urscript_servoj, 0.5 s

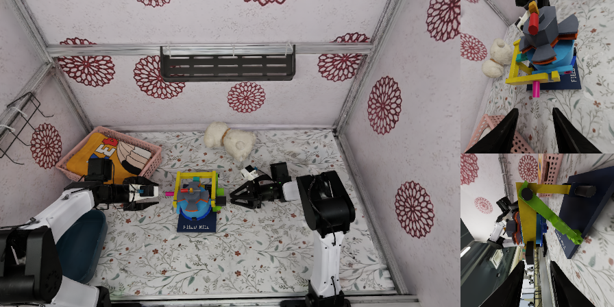R joints 10 119 58 8 -86 34, 334 -75 109, -14 99 -6, 5 -5 -100, 37. L joints 2 86 53 -28 47 89, 332 192 148, 35 -73 -59, -88 -3 -48, 52. Camera -136 -55 900, 65 -1 -76, -2 -100 0
servoj([0.1712, 2.0748, 1.0072, 0.1325, -1.5085, 0.6005]) # right
rq_move(148) # right
servoj([0.0276, 1.5065, 0.9270, -0.4966, 0.8227, 1.5612]) # left
rq_move(105) # left

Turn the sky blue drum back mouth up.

servoj([0.1821, 2.0438, 0.9127, 0.4460, -1.5340, 0.8278]) # right
rq_move(149) # right
servoj([0.0269, 1.5130, 0.9283, -0.4987, 0.8184, 1.5599]) # left
rq_move(102) # left
